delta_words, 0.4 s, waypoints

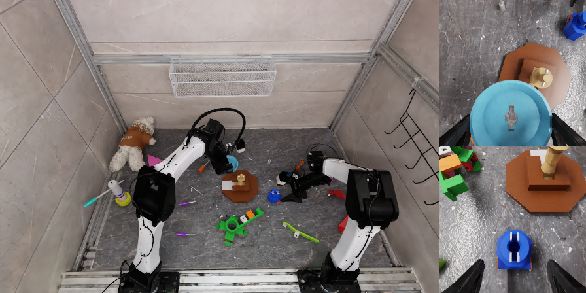R 264 839 449, -71 71 -1, -2 0 100, 71. L 30 758 541, 46 87 18, 29 4 -96, 83. Camera 897, 0 77 64, 100 0 0

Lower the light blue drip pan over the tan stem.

R open 1 L right 46 up 5 near 29 tipnear 2 cw 13 close 15
